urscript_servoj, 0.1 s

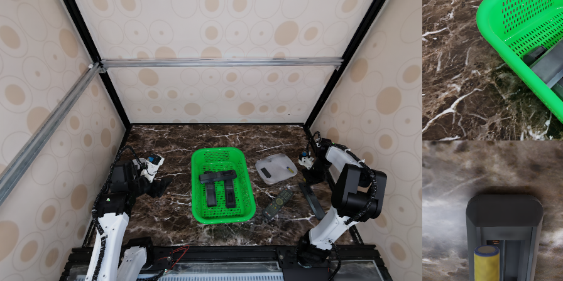R joints -18 102 71 -61 2 -30, 292 -408 70, -4 -3 -100, 20 -98 2, 9. L joints 7 45 44 -41 32 27, 248 245 223, 68 -46 -57, -56 -83 0, 72. Camera -129 65 881, 65 -1 -76, -1 -100 1
servoj([-0.3188, 1.7764, 1.2441, -1.0603, 0.0420, -0.5162]) # right
rq_move(230) # right
servoj([0.1175, 0.7939, 0.7630, -0.7196, 0.5578, 0.4685]) # left
rq_move(59) # left

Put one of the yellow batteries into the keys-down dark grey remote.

servoj([-0.3501, 1.7188, 1.2000, -1.0825, 0.0570, -0.5430]) # right
rq_move(255) # right
rq_move(56) # left
